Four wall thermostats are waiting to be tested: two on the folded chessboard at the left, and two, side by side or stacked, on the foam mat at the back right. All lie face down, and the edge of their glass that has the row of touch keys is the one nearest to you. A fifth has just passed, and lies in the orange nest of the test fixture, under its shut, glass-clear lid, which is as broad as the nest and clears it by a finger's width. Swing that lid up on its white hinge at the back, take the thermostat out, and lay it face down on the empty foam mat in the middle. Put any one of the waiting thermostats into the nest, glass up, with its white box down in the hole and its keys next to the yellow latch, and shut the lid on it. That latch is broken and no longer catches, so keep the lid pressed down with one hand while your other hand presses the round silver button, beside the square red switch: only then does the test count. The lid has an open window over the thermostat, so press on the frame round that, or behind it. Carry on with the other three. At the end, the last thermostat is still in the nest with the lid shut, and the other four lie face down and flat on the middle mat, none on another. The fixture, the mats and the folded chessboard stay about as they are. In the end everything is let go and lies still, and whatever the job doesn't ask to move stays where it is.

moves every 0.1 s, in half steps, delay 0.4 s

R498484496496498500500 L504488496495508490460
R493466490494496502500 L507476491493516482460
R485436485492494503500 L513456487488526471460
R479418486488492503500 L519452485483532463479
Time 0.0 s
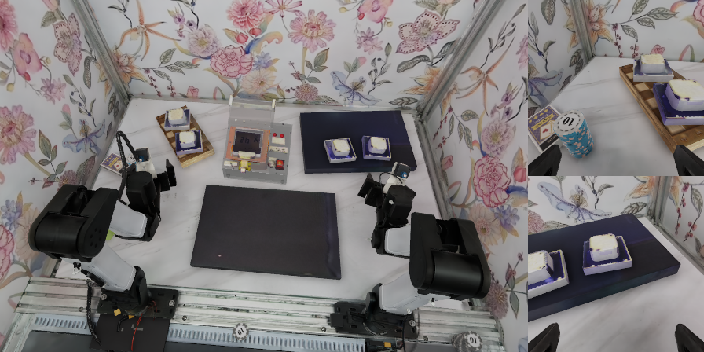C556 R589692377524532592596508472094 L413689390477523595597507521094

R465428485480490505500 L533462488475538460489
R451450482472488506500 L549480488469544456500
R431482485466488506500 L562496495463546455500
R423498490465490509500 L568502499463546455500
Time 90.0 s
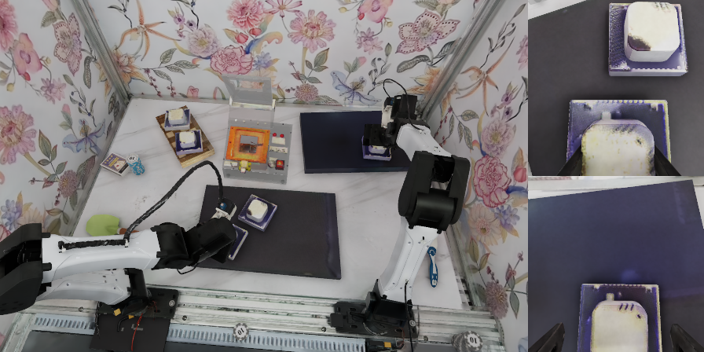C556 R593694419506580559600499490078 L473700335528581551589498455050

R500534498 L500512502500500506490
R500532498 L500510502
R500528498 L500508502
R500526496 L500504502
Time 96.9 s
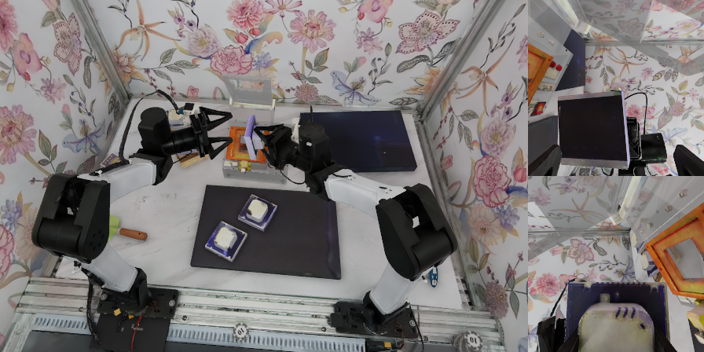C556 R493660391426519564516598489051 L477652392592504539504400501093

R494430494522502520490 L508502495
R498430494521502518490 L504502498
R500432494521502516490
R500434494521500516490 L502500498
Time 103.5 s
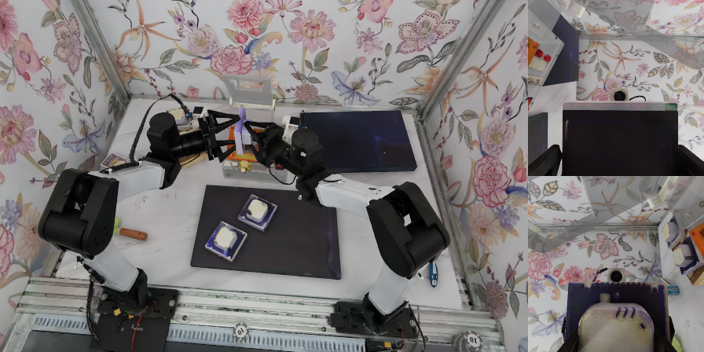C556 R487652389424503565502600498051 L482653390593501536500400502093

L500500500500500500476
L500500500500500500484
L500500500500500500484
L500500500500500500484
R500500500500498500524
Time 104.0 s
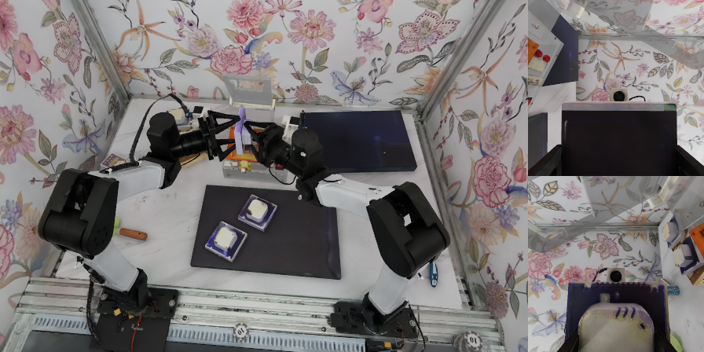C556 R487652389424503565502600498051 L482653390593501536500400502087

R500500500500498500524
R500500500500498500518
R500506500
R500508500 L500494498
R500508500 L500494498
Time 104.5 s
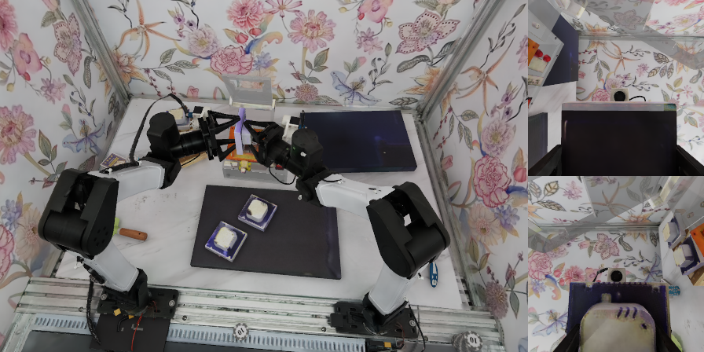C556 R487651389424501565501600499073 L482653390593501536500400503087

R517506513498504498500 L490496505502496500490
R534506526498508498500 L481496511502494500490
R560506520498506498500 L485500513507492510490
R583506512498506498500 L489504513512490521490
R584508498 L493504511514490527490
R573506483499500482500 L499504512519488537490
R561500478500496466500 L503504512523488544490
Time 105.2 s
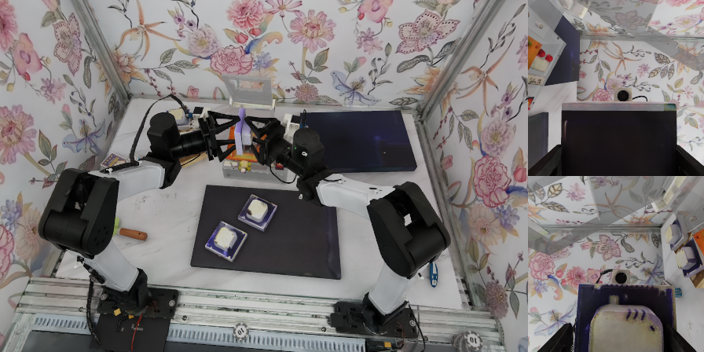C556 R490651391425501566501600499073 L482654390593502537501400504087

R557510478498498450500 L507510512526486550490
R559524480496498440500 L505518512526486554490
R557540484495500436500 L501526512524486556490
R559556482493500434500 L497526514526484558490
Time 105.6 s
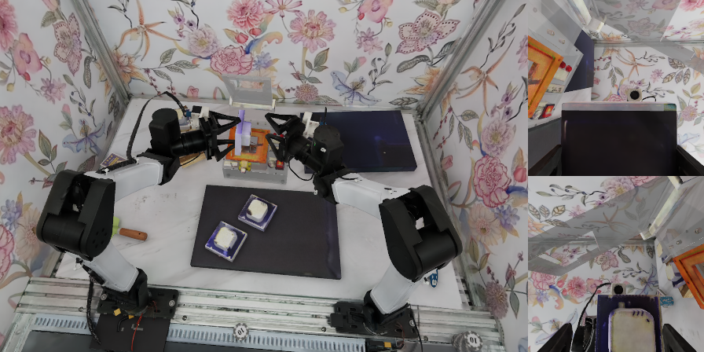C556 R503651393428505569505600499073 L482657393590514541516401500087

R559566480491500432500 L495522516526484560490
R559568480491502432500 L493522519526484560490
R559566482493502432460 L491520521526484560490
R561564482495504432460 L488524523526484560490
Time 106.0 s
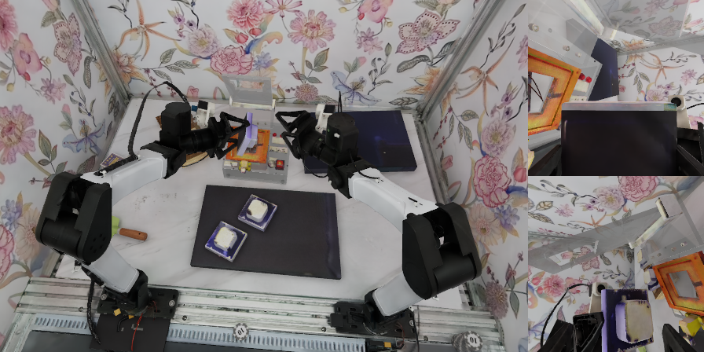C556 R511651392431522569530595500073 L485661394582532547540409492087

R559564482497506430460 L488530525524484560490
R559564482497506430465 L486536527522484561490
R557562482497506432475 L486536529522484561490
R557560484499506432500 L484532529524484560490
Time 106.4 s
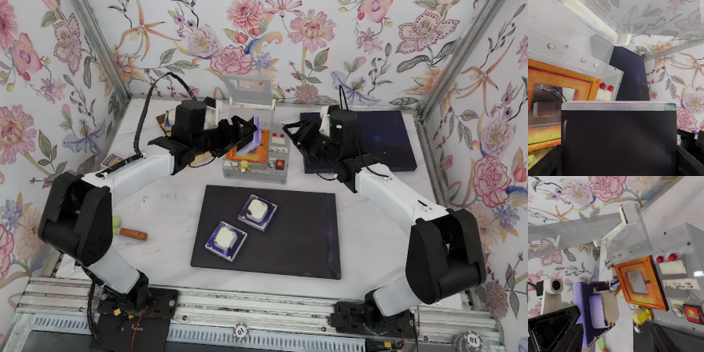C556 R517659390440542568556583498035 L486664396569546556563424485087

R551562482497504432500 L482526531524482560490
R547560483497504434500 L482522529524482558490
R539552485496502446500 L480512526519486545490
R537550487494504452500 L478508524519486539490
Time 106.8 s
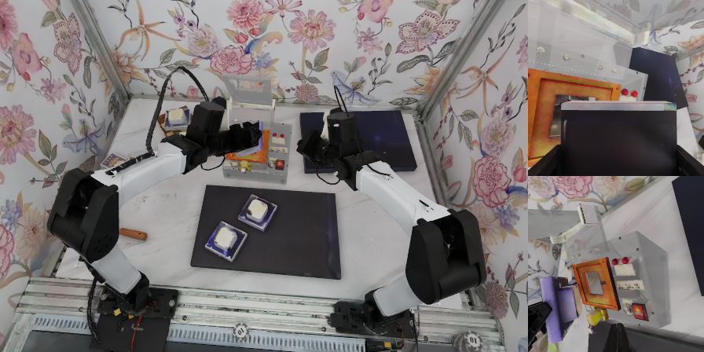C556 R525668389460559570580560496000 L488671398550558564584449482087

R535550487493504456500 L478504522517488535490
R531548486493504460500 L482502523516488533490
R529546486491502465500 L486500521514490529490
R527542484492502469500 L489500515512492525490
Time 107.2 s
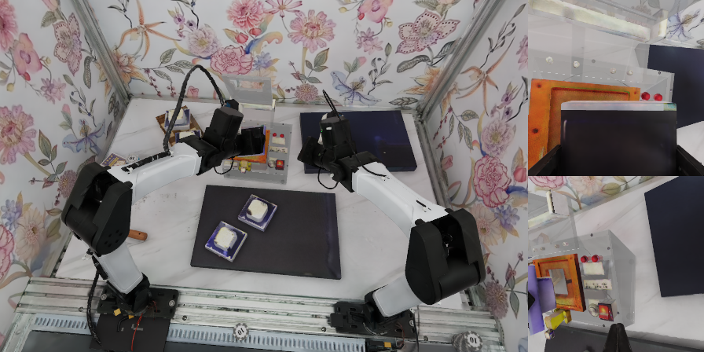C556 R529672389473565571590543496000 L488674400536562570592466482087

R525542484492502469500 L487498513512490527490
R523544482492502467500 L485498515514488531490
R523546480491502465500 L485500515515488535490
R523542480490502469500 L485498513512490529490
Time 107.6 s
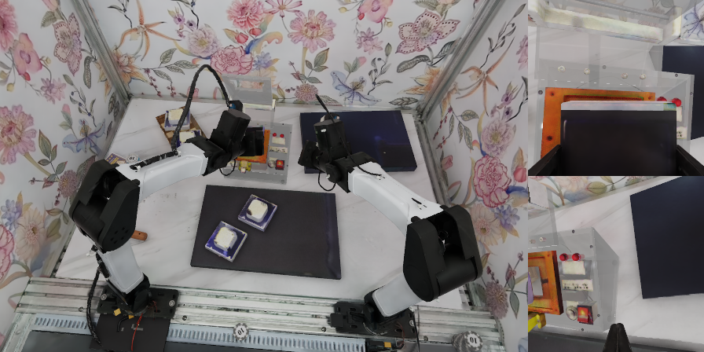C556 R532675389483568572595529495000 L487676402526562574597480483087

R523536480490502477500 L483496509510492521490
R521532482491502481500 L481492509507492514490
R517530483491502485500 L484490507507494510490
R515530481491502487500 L486492507505494510490
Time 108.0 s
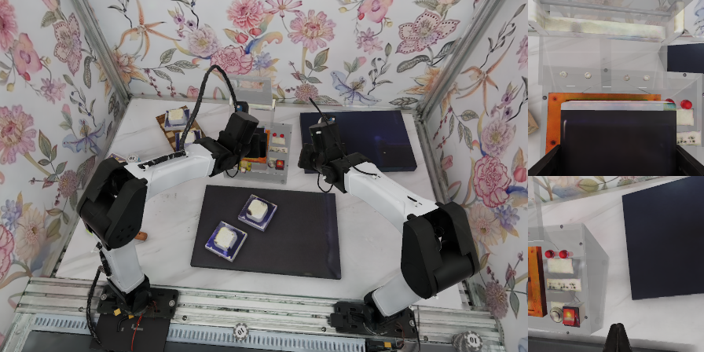C556 R532677389489569572598520495000 L488677403518561577598491485087

R515530481489502489500 L486492507505494508490
R513528483489502491500 L488492507504494506490
R509522485491500493500 L492496505502496504490
R505514492496500494500
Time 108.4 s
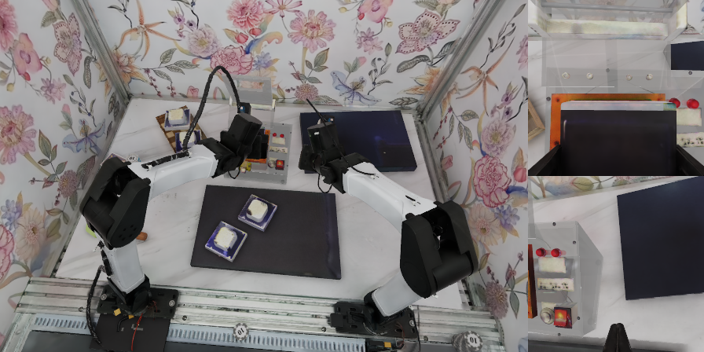C556 R534677389492569572598517494000 L487677403515560578599495485087

R502508496
hold
hold
hold
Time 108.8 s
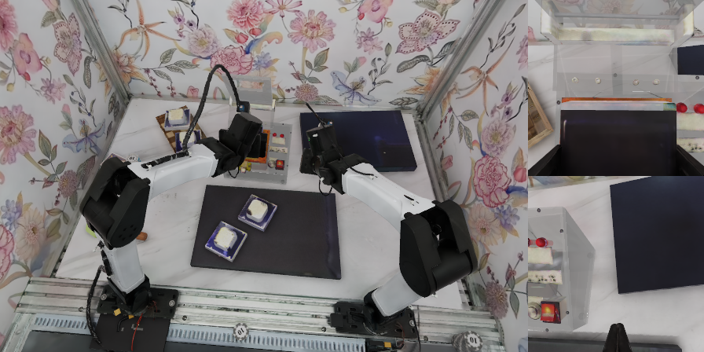C556 R535681387496572569599512493000 L486676404512559580599497488087

hold
hold
hold
hold
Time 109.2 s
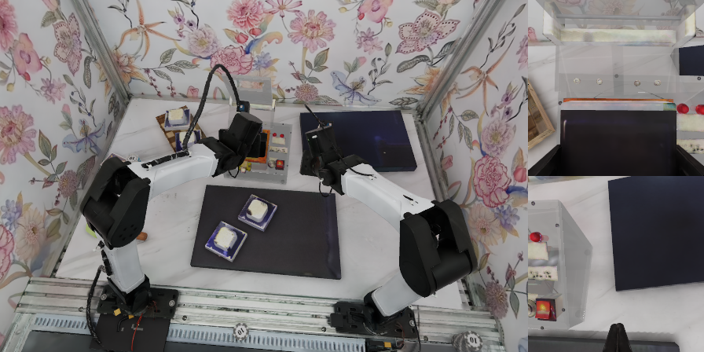C556 R535681386496573569599511493000 L485676404511559580599498488087

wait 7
L502514500498500500490
L502528500494500502490
L502528500
L500524500
L502516498
L502512498498500500490
L502514498
L500520504
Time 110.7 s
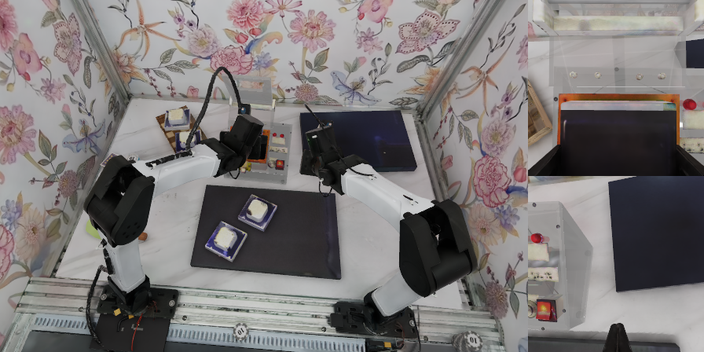C556 R535681387496572569599512493000 L486680404510561578599500488087

L500522506496500502490
L502522506
L503520508
L503518510496500500490
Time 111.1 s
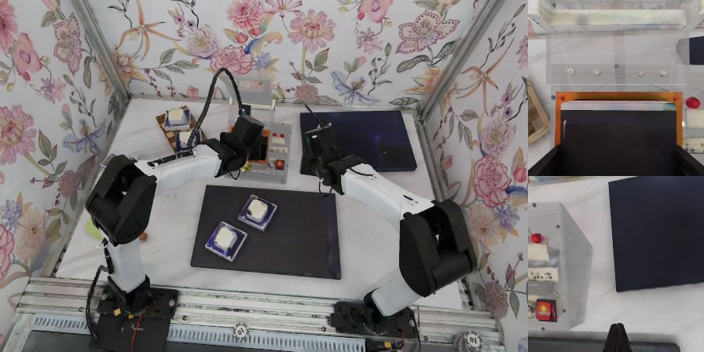C556 R535681387496572569599512493000 L486681404510562578599500488087

L503510508
L502502506498500498490
hold
hold
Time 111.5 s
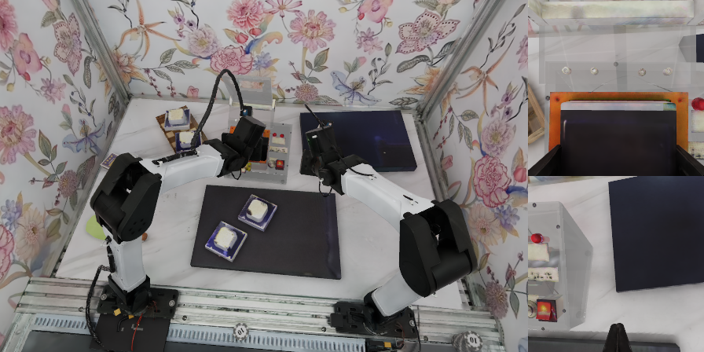C556 R535681387496572569599512493000 L486683406508562578599501489087

hold
hold
L502500502500500496514
L502500502500500498508
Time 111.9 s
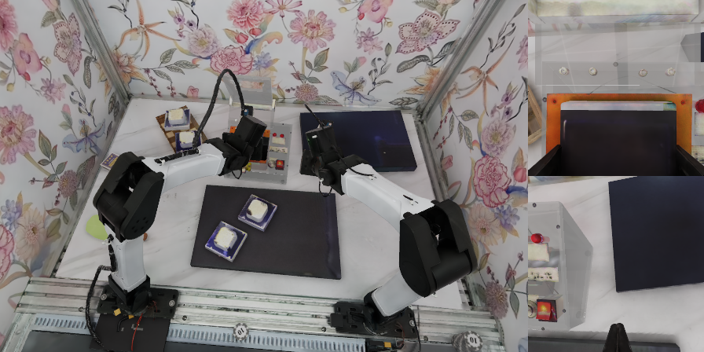C556 R535681387496572569599512493000 L486684406508563577599502489087

L502500500500500498507
L496508498
L494512494
L496512494
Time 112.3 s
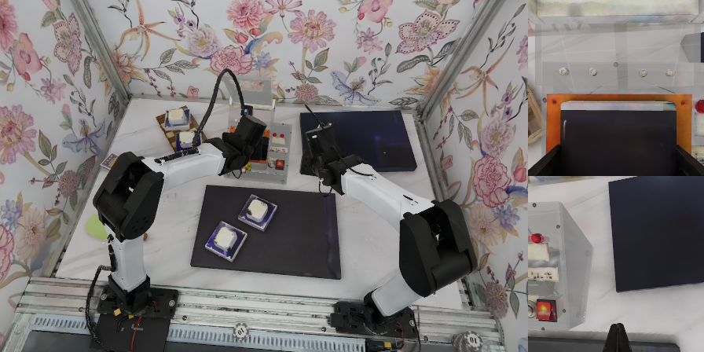C556 R535681387496572569599512493000 L487683407509562578599500488093

L496492494502500498500
L496472494504500496500
L496452494508500493500
L496434494511500491500
L482426479504500476500
L469428464493502464500
L454442453483502455500
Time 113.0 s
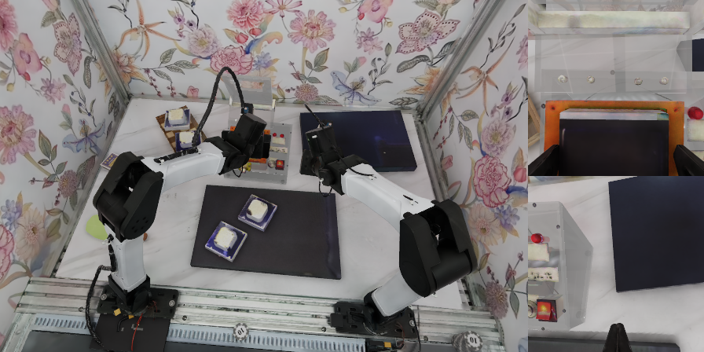C556 R535681387496572569599512493000 L487681407510561579599499488094

L446458450475504454500
L446474452471506454500
L450484453467510454500
L451484457466512452500
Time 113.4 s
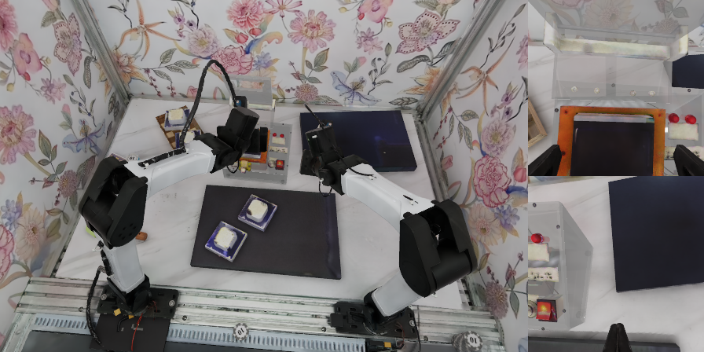C556 R535681387496572569599512493000 L482669404521558579597480489094

L451482461466512450500
L451480465466512450500
L455478467466514450500
L462476473468516448500
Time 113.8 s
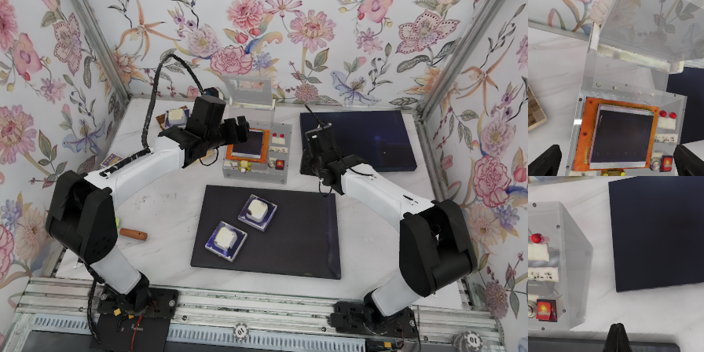C556 R535681387496572569599512493000 L473664402534560572591459492094

L466464478470516448500
L473446490472516446500
L480438501474518446500
L493446511472518446460
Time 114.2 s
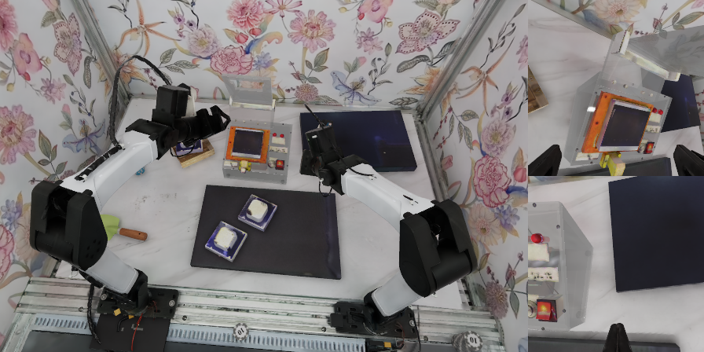C556 R535681387496572569599512493000 L461661402551560562576435501094

L499458514468518446460
L511460517466518444479
L518452521466516444500
L522448524466514444500
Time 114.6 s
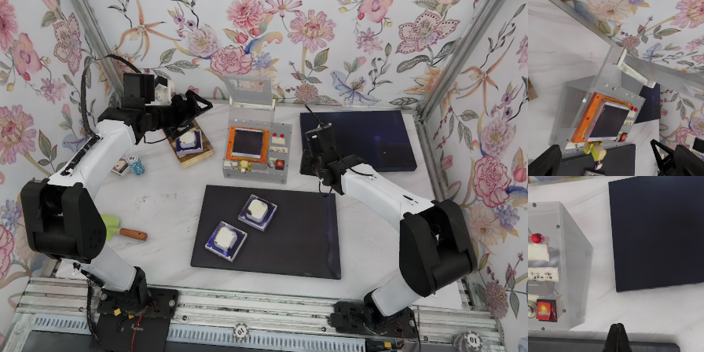C556 R535681387496572569599512493000 L454651406565551557559419505075

L526448526466514444500
L530448528468512444500
L532448532470512444500
L536452525474510452500
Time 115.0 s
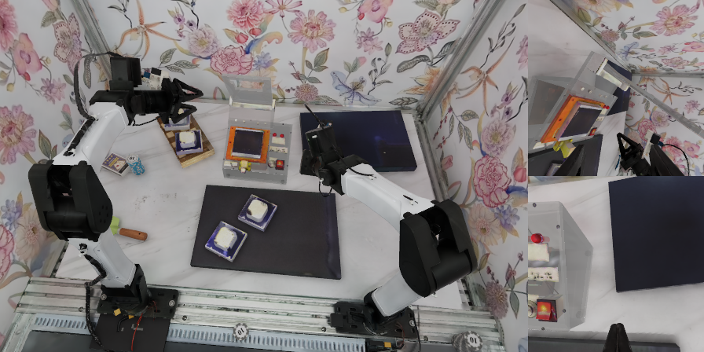C556 R535681387496572569599512493000 L454645413579539547537408515054

L536456519479510459500
L535460511486508467500
L532464506490508473500
L530474502492508478500
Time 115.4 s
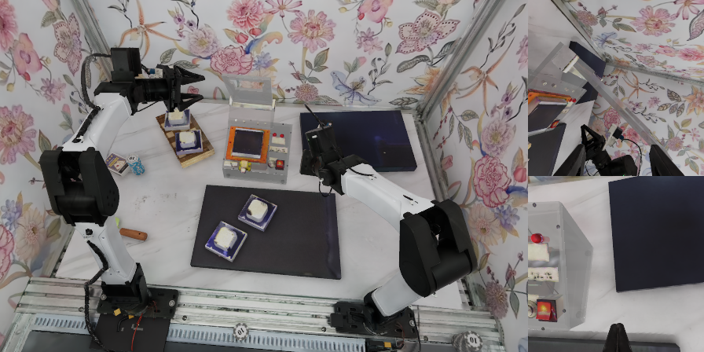C556 R535681387496572569599512493000 L458640419588525540513405529054

L528490500491508483500
L528504498489508485500
L528514496487506485500
L530516496489506485500
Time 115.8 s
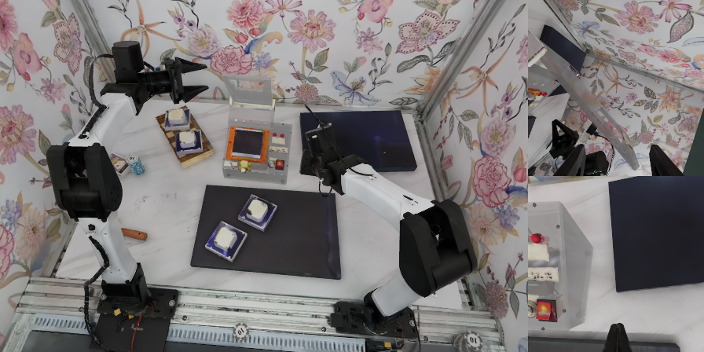C556 R535681387496572569599512493000 L461633421591514539500406533054

L524512494491506491500
L516506497496504494500
L510506495
L508510495
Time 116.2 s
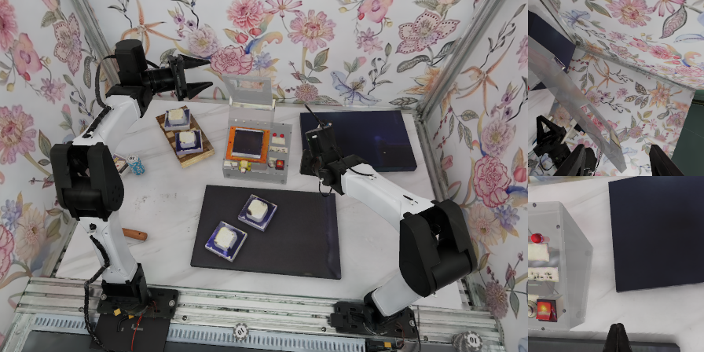C556 R535681387496572569599512493000 L464633422593508537493408538054

L508512495
L508514495
L508514495
L508512497
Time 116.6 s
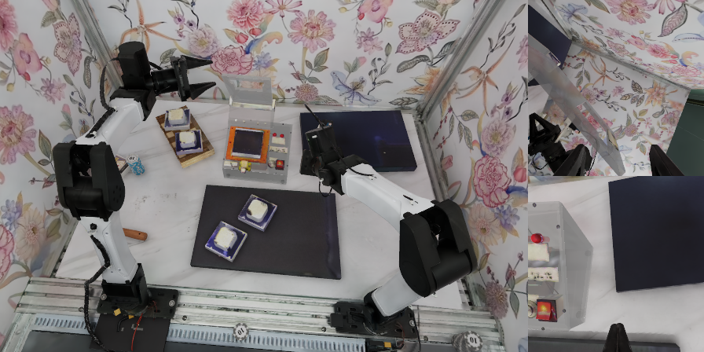C556 R535681387496572569599512493000 L464632422593506537491408538054

L504508498
L502504500
hold
hold
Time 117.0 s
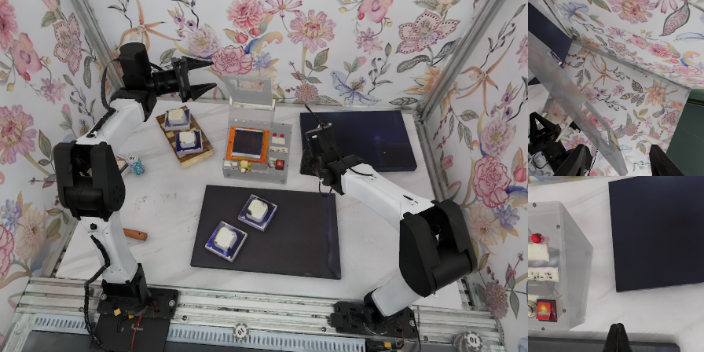C556 R535681387496572569599512493000 L465633421593507535492408539054

hold
L520502499
L542502495
L558500494
L562498495
L535504489506496502488
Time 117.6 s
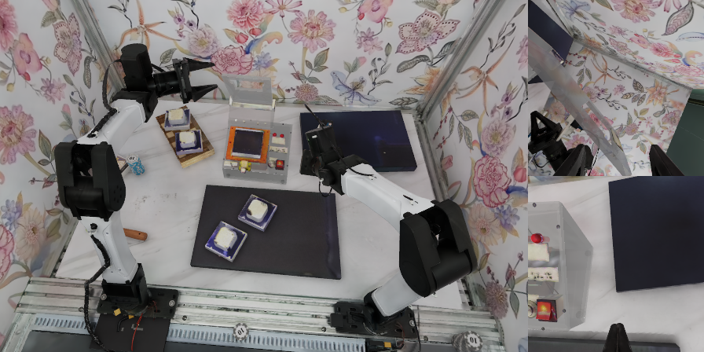C556 R535681387496572569599512493000 L467634421594507534492409540054

L509512481512494503488
L489526463523494508492
L482520443537494511500
L484490447543496509500
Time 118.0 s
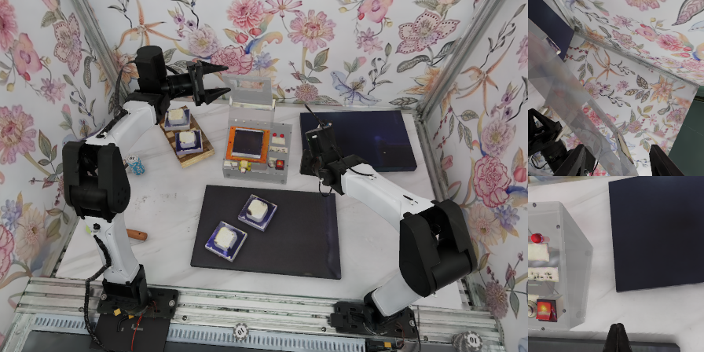C556 R535681387496572569599512493000 L477635418595507531494408540049

L486488451551498510500
L487498455557498510500
L487504461549498510500
L487514465551498510493
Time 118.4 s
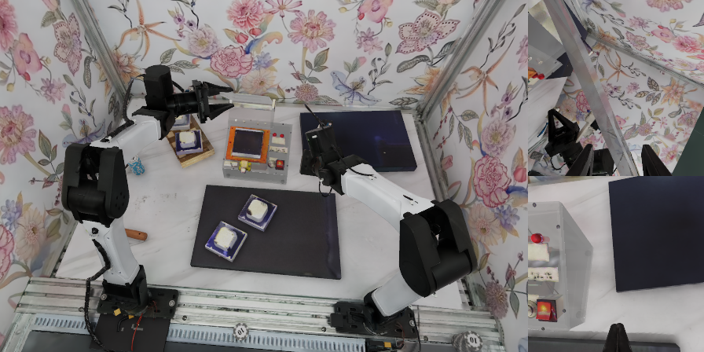C556 R535681387496572569599512493000 L476648411594511532498408539041

L488516471555500512493
L488508475551498510500
L487516481553500510494
L487524487557500512494
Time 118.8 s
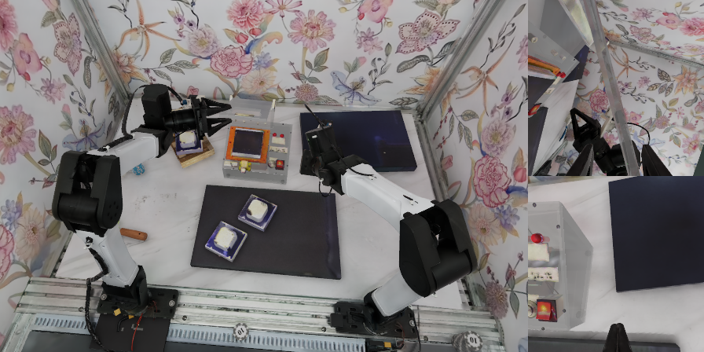C556 R535681387496572569599512493000 L475655404594510532502403524038

L487522493551498510500
L486540503549498512493
L483554511549500512493
L483542513541498511500
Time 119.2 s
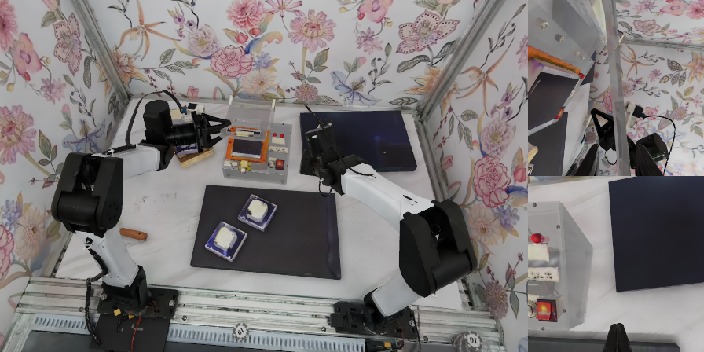C556 R535681387496572569599512493000 L474664399594509532508400504029

L485542515541498511500
L487538519543500511500
R480500501498500500500 L490538523543500511493
R460502503496500500500 L492540525539500509493
